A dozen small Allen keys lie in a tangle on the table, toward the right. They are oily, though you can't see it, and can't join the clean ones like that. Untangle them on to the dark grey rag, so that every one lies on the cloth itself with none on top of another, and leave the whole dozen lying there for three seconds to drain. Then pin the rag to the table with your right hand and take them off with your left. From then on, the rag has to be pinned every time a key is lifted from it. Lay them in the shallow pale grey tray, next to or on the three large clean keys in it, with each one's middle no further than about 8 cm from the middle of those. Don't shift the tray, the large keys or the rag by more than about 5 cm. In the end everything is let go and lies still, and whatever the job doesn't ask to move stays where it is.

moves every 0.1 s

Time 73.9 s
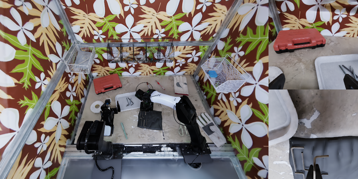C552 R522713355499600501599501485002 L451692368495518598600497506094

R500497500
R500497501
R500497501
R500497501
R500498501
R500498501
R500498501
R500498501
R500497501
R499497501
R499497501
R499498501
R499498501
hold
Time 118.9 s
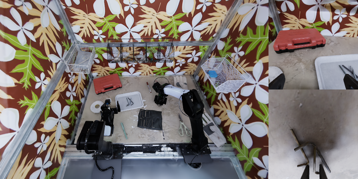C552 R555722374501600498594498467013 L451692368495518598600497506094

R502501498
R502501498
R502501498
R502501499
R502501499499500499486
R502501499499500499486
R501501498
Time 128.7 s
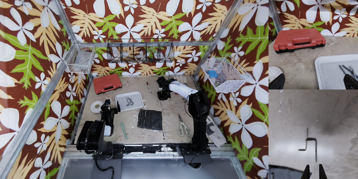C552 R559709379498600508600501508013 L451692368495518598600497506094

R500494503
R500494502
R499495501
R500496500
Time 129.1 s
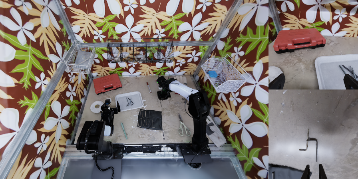C552 R558708380498600508600502510013 L451692368495518598600497506094

R500497501
R500498500
R500498501
R500498501
R500498501
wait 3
R502511500498499499500
R504521499496499498500
R505529499494498497500
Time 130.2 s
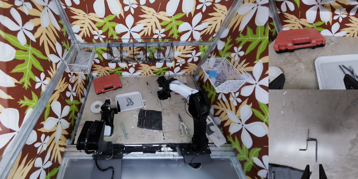C552 R559708380497600508599502510013 L451692368495518598600497506094

R504532498494499496500
R502533498494499497500
R501528499495499498500
R501525499496499498500
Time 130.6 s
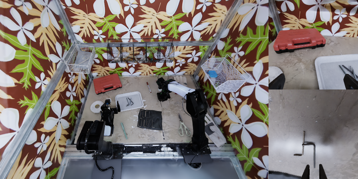C552 R560715380500600503599500510013 L451692368495518598600497506094

R501524499496499498500
R500522499497499498500
R500521499497499498500
R500521499497499498500
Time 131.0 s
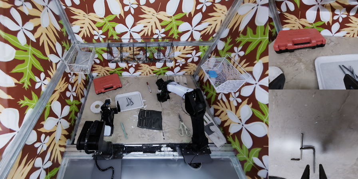C552 R560717379500600501599499511013 L451692368495518598600497506094

R501521499497499498500
R500519499
R500515499
R500513499
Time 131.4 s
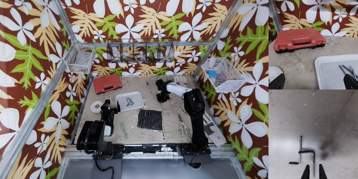C552 R560720379501600500599499511013 L451692368495518598600497506094

R501513499
R501513498
R501513498
R501511498
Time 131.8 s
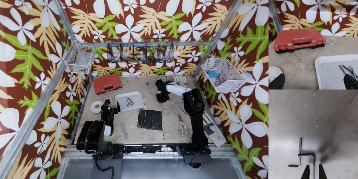C552 R560721380501600500599499511013 L451692368495518598600497506094

R501508497
R501504498
R501502498
R501502498
R501502497
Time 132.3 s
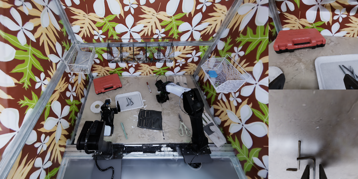C552 R560722380501600499599499511013 L451692368495518598600497506094

R501501498
R501501498
R501501498499500500487
R500501498499500500487
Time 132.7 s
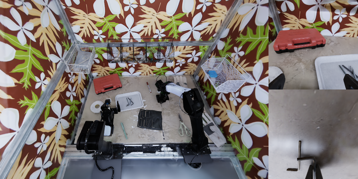C552 R560723380501600499599499512003 L451692368495518598600497506094

R501501498
R501501498
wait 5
R500495499501500500498
R500489500502500501498
R500478500504500502498
R500467501506501503498
R495459498507502504498
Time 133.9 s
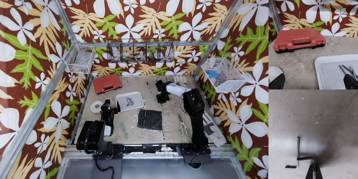C552 R560721378501600499599499512003 L451692368495518598600497506094

R489452497509503505498
R479458486508506505498
R470468473506509505498
R461478461503512504498
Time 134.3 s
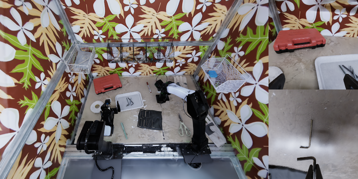C552 R556714374499600503600501509003 L451692368495518598600497506094

R458482457503515505498
R460482459504517505498
R462481461504518506498
R468484471505517505498
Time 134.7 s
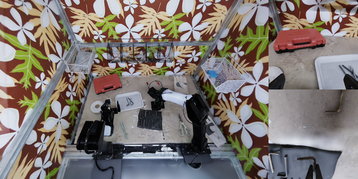C552 R543715356501600500600499499003 L451692368495518598600497506094

R473489479504516504498
R483493491503513503498
R489494499503509503498
R493493504504506503498
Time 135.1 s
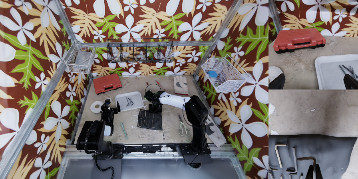C552 R539715351501600500599499489003 L451692368495518598600497506094

R494493505503504503498
R495492504503503502498
R495491504503502502498
R495491505503502502498
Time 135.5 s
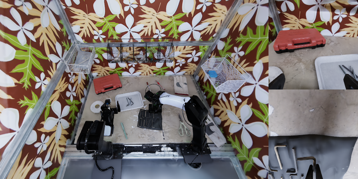C552 R539716351501600500599499488003 L451692368495518598600497506094

R494491505503502503498
R494491505503501503498
R495491504503501502498
R495492504503500502498
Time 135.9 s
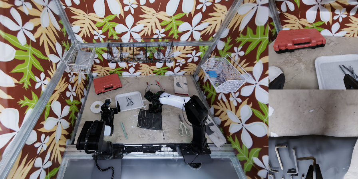C552 R539716351500600500599500486003 L451692368495518598600497506094

R496492504503500502498
R497493504503500502498
R498494503
R499496502
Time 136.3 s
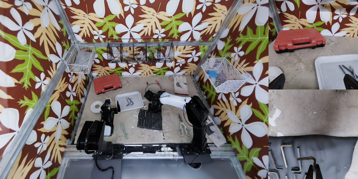C552 R538714352498600502599502486003 L451692368495518598600497506094

hold
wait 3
R500506500499500499498
R500511501
R501516501497500498498
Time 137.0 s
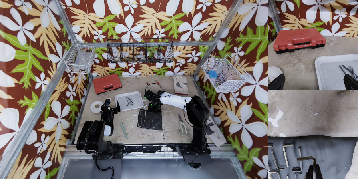C552 R537713352498600504599503486003 L451692368495518598600497506094

R501521500496500496498
R503524499496500496498
R503525498495500495498
R504521497496500496514
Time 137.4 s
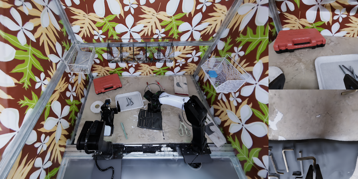C552 R537716353498600503599502486003 L451692368495518598600497506094

R504518497496500496510
R504515497497500497508
R504515497497500497500
R504514497497500497500
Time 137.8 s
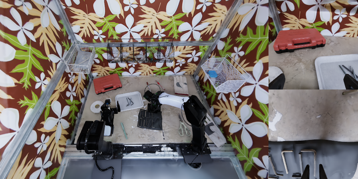C552 R537717353499600503599502486013 L451692368495518598600497506094

R505515497496500496500
R505508497497500498500
R504498498499500499500
R501480500502500503500
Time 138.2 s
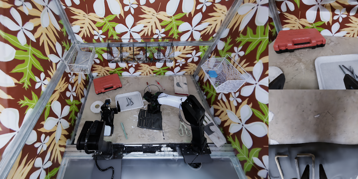C552 R537719352501600500599499486013 L451692368495518598600497506094

R500468501505500505500
R502460505506499506500
R504456509507499507500
R510467519506498504500
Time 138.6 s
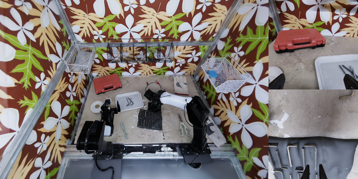C552 R537712353496600505599504487013 L451692368495518598600497506094

R514478529504496502500
R520485540503495500500
R523491545502493498500
R525499545500492496500
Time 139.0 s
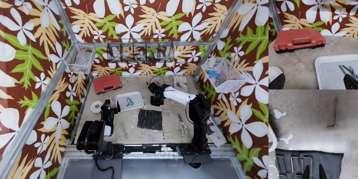C552 R542706367494599510599507488013 L451692368495518598600497506094

R527503543499491496500
R527501539499491496500
R525499535499491497500
R519498526499491498500
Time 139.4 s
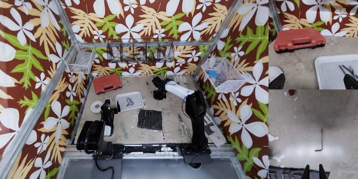C552 R550707381496599511600505493013 L451692368495518598600497506094

R514500517498492499500
R509501506497494499500
R505500500497496499500
R502500498498497500500
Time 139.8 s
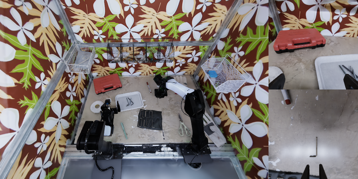C552 R553707384497599510600503497013 L451692368495518598600497506094

R502499498
hold
hold
hold
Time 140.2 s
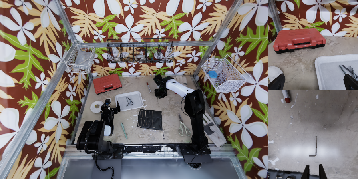C552 R553707384498600509600503498013 L451692368495518598600497506094

hold
hold
hold
hold
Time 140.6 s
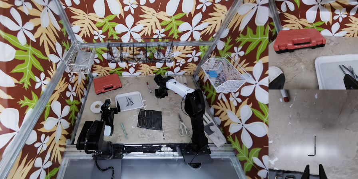C552 R554707384497600509600503499013 L451692368495518598600497506094

hold
R499512499498500499500
R499522498496500498500
R499530497494500497500
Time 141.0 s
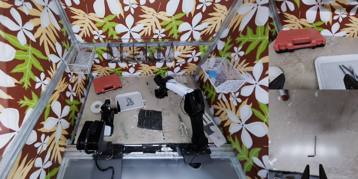C552 R554710383498600506600502499013 L451692368495518598600497506094

R499529497494500497500
R499524499496500498500
R498517500498500499500
R497514501
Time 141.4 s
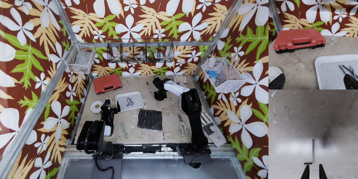C552 R554717382501600501600499499013 L451692368495518598600497506094

R497514502499500499500
R498515501
R499515500
R499514500499500499500
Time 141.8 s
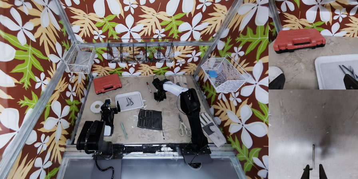C552 R554719382501600499600499499013 L451692368495518598600497506094

R499513500
R499513499
R499511499
R499508499
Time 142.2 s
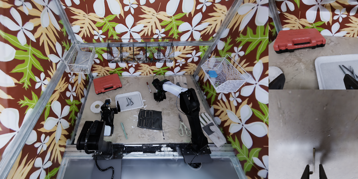C552 R554721383501600499600499499013 L451692368495518598600497506094

R500507499
R500507498
R500507498
R501506498
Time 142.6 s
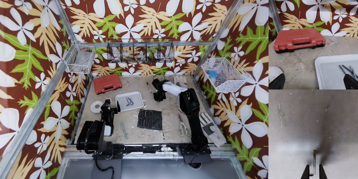C552 R554722383501600500600499499013 L451692368495518598600497506094

R502504497
R501502498
R501501498
R501501498
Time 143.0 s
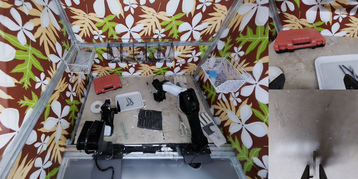C552 R554722383501600499600499499013 L451692368495518598600497506094

R501501498499500499487
R501501498499500499487
R502501498
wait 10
R501495499
R501489500501500500498
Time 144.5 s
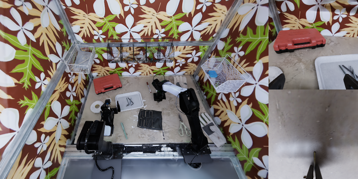C552 R554722383501600499600499499002 L451692368495518598600497506094

R500478501503500501498
R498467502505500504498
R495459498507500505498
R492451495509501507498
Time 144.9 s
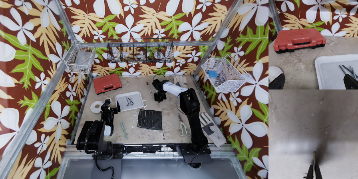C552 R555722382503600498600497499002 L451692368495518598600497506094

R488454483509502508498
R483462472509502508498
R479472457507503508498
R476478451507504509498
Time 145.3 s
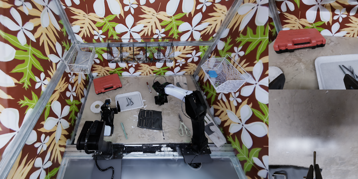C552 R554715367503600498600497498002 L451692368495518598600497506094

R477478447508506510498
R477477447509507511498
R478477448509508512498
R480479449508509512498
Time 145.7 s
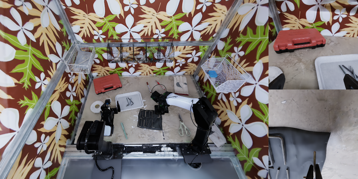C552 R550714345502600500600498496002 L451692368495518598600497506094

R483482454507509511498
R485484458506509510498
R487490469504508509498
R489495477503507507498
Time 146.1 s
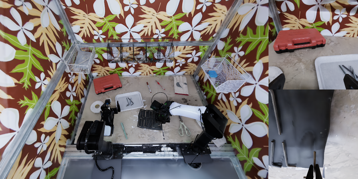C552 R549713329501600501600499491002 L451692368495518598600497506094

R490498491503506506498
R488498498503504506498
R488494504503503507498
R488492505503502506498
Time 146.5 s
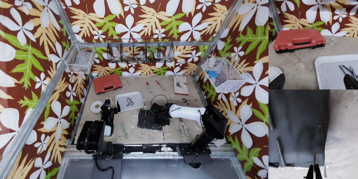C552 R549715327501600501599499487002 L451692368495518598600497506094

R489492504503501506498
R490492504503500506498
R490492504503500506498
R490492504503500506498
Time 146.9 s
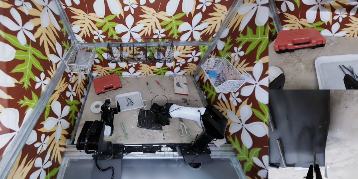C552 R549715327501600501599499486002 L451692368495518598600497506094

R491492503502500505498
R492493502502500504498
R494493502502500504498
R495494502501500503498
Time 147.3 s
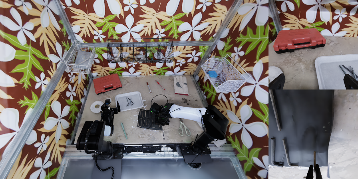C552 R547714327498600503599502486002 L451692368495518598600497506094

R497496501
R498498501
R499499501
hold
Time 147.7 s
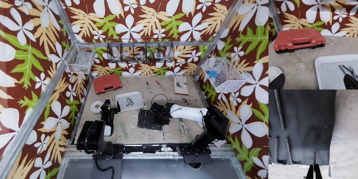C552 R547713327497600503599503486002 L451692368495518598600497506094

hold
hold
hold
hold
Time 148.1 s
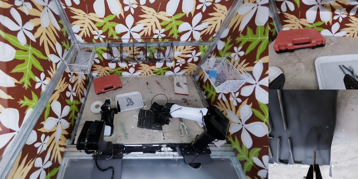C552 R546713328496600503599504486002 L451692368495518598600497506094

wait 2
R500507499499500499498
R499512498498500498498
R500517498497500496498
R501521498497500495498
R500518499497500496498
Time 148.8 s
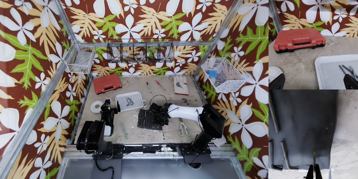C552 R547717327500600500599500486002 L451692368495518598600497506094

R499514500
R499509500499500499514
R499506500500500499511
R500505499500500499508
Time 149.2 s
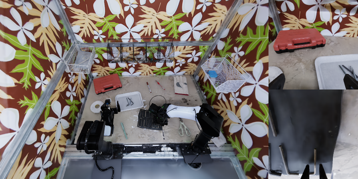C552 R546719328500600500599499486013 L451692368495518598600497506094

R500505499
R501505499
R501505499
R501498499500500500500
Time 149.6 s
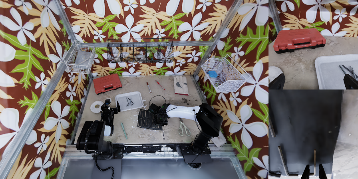C552 R546719328501600500599499486013 L451692368495518598600497506094

R500491499501500502500
R500480500504500505500
R499469500506500507500
R498463511507500513500
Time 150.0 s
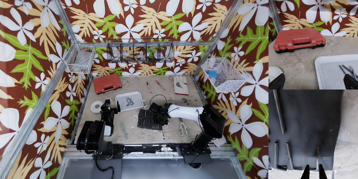C552 R545714329496600504599505486013 L451692368495518598600497506094

R500466520506499516500
R502479537505498522500
R503488550504497527500
R505496551504494533487
